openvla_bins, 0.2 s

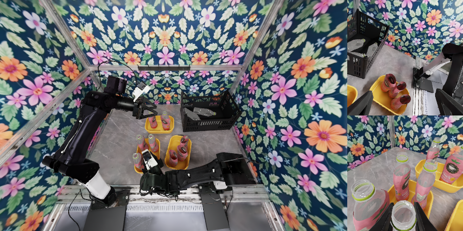R -141 222 601, -49 -48 72, 86 -41 31, 28. L -93 -27 514, 94 20 27, 17 41 -90, 85. Camera 803, 0 -63 -78

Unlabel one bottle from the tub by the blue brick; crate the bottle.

128 114 111 128 129 125 0 128 128 128 128 128 128 237
